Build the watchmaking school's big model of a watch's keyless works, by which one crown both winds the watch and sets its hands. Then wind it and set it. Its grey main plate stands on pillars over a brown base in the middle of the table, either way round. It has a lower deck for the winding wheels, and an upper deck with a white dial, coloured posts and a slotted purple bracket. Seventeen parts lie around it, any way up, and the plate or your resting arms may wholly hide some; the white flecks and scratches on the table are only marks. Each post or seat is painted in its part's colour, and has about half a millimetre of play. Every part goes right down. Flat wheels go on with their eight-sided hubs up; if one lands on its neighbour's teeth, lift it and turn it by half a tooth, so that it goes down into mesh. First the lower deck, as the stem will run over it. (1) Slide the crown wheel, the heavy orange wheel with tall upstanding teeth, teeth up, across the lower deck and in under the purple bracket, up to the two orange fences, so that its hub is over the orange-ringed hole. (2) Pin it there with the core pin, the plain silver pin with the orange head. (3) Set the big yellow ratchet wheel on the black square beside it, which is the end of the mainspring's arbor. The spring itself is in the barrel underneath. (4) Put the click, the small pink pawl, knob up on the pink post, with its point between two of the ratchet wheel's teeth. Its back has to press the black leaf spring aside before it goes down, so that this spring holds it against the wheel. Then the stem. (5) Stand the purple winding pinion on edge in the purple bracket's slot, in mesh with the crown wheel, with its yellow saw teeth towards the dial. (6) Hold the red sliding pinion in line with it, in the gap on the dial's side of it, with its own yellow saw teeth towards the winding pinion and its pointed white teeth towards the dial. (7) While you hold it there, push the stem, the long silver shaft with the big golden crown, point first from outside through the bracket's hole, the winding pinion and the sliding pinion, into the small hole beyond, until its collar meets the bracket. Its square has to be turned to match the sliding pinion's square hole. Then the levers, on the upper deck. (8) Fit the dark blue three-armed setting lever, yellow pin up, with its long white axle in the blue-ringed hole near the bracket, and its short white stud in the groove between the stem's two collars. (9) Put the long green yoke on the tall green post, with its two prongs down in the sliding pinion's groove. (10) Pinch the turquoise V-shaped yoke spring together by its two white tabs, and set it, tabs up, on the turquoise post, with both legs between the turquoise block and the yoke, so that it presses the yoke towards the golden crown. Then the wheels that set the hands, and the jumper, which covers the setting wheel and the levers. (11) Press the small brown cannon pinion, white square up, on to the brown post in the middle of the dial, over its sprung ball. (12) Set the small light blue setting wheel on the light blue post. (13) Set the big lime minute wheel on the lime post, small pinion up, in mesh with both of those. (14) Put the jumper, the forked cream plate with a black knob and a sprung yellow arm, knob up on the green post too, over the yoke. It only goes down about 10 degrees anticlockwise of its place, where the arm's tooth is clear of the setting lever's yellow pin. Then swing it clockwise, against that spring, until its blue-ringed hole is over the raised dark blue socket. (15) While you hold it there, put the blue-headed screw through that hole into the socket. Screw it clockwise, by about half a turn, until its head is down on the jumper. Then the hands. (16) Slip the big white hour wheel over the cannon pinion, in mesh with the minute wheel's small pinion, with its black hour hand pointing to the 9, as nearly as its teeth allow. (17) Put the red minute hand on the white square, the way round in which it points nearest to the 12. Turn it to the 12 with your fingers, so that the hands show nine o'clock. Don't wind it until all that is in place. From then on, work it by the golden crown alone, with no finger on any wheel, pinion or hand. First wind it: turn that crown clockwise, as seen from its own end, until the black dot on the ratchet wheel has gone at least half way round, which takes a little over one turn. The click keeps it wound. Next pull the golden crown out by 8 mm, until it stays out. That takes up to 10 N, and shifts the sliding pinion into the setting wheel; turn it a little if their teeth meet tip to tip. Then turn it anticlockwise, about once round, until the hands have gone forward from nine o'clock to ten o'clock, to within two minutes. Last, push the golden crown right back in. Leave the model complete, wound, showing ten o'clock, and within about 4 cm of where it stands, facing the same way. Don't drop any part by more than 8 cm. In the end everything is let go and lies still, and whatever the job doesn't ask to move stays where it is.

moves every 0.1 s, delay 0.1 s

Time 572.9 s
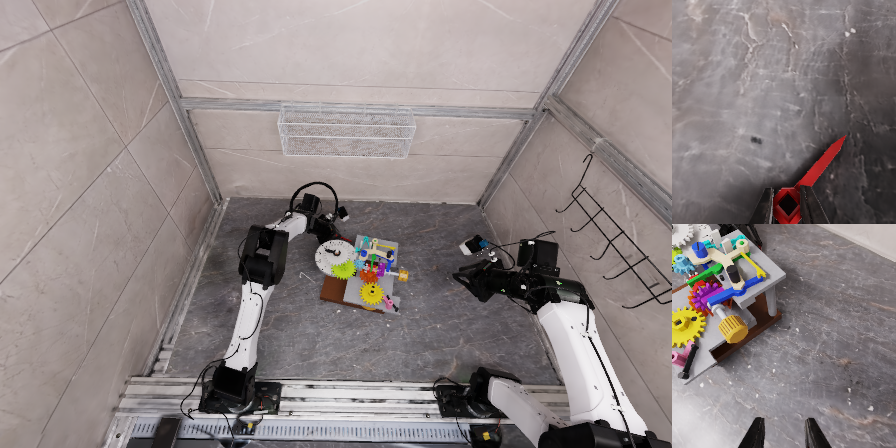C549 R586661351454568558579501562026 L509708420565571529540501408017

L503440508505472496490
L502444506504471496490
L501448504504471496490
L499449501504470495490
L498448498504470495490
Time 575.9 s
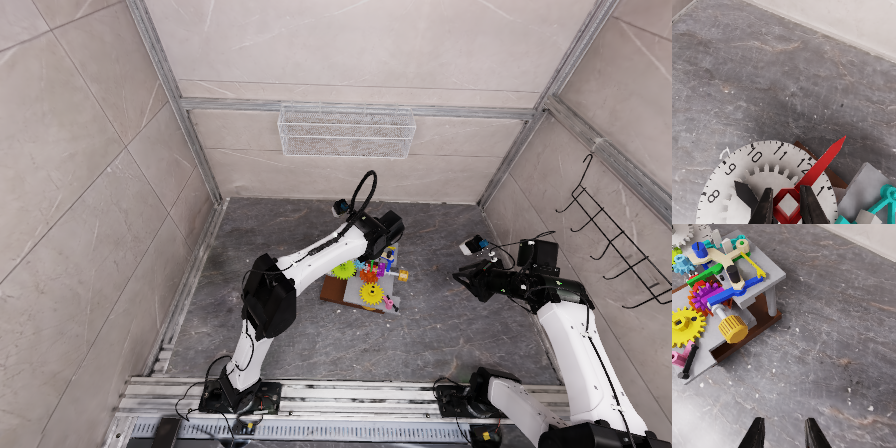C549 R586661351454568558579501562026 L509664380463567565586498551017

L489505488501492504490
L489505491502494504490
L491507493502495505490
L491509492501496506490
L491511492500496506490
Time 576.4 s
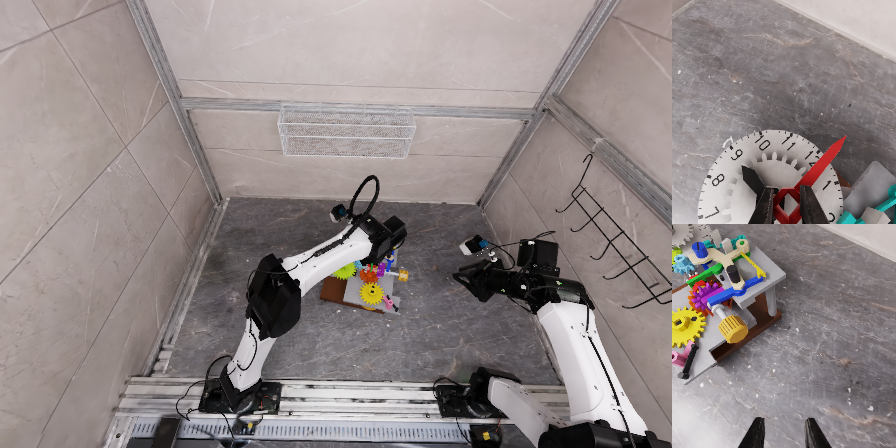C549 R586661351454568558579501562026 L509665379461567563583495556017

L491513492500497507490
L491511493500497507490
L491509493500498507490
L492506495500498506490
L491505495500498506490
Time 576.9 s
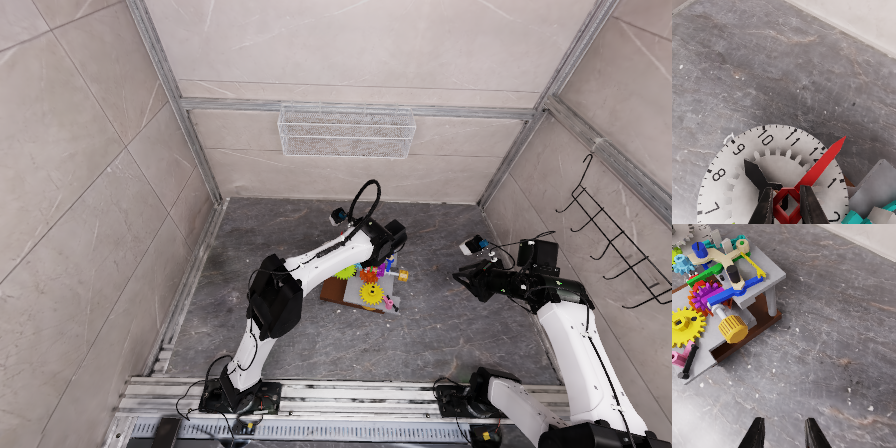C549 R586661351454568558579501562026 L508667378460567563582495557017

L492504496500499506490
L492504496500499506490
L493504496500499506490
L495502496500499505490
L496501498499499503490
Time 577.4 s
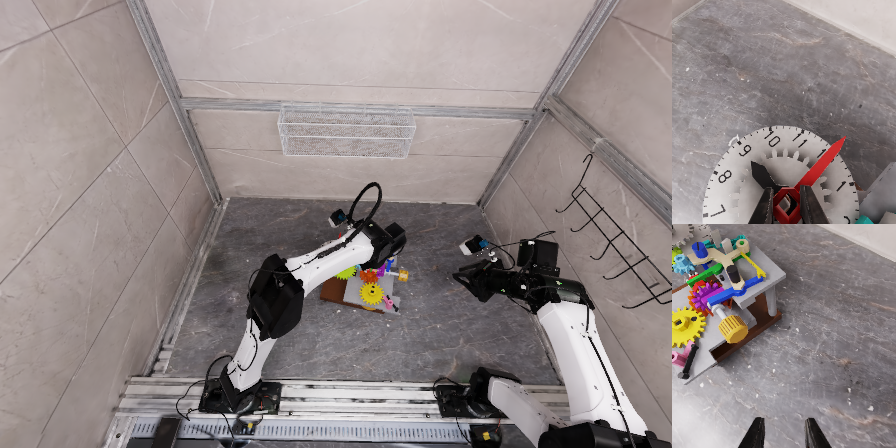C549 R586661351454568558579501562026 L507668377456565563581499558017

L497501499
L498501500
hold
hold
hold
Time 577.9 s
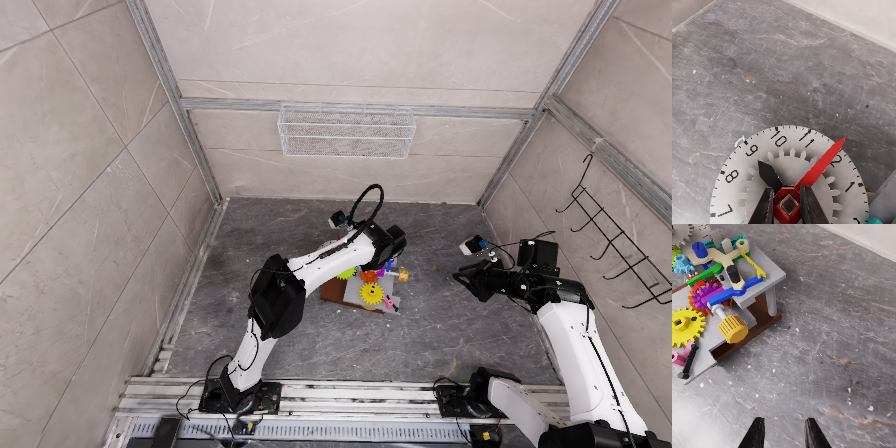C549 R586661351454568558579501562026 L506668376455564562581501558017

L502500499499502501490
L503501498499503502490
L503501498499503502490
L502501499499502502490
L502502499499502502490
L502501499
L502501499
L502501499
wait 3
